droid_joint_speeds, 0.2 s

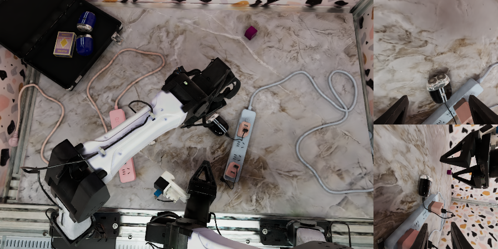R joints 87 108 66 -64 66 20, 167 -33 121, 91 -16 -39, 37 -11 92, 28. L joints -45 123 105 -57 -1 -77, 340 -28 101, 20 -18 -96, 50 -83 26, 77. Camera 132 8 769, 23 2 -97, 4 -100 -1

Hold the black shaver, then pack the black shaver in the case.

[0.00, 0.00, 0.00, 0.00, 0.00, 0.00, 0.70, -0.37, 0.38, 0.55, -0.27, -0.03, -0.75, 0.17]
